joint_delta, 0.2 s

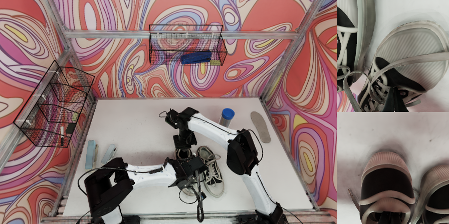R joints 43 134 121 -80 0 35, 316 2 76, -4 -4 -100, 15 -99 3, 0. L joints -65 95 55 -27 -15 83, 195 -2 58, 40 -22 -89, -51 76 -41, 0. Camera -132 95 884, 65 -2 -76, -2 -100 0

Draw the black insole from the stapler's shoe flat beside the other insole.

R509487405589484508500 L505526486488512491500
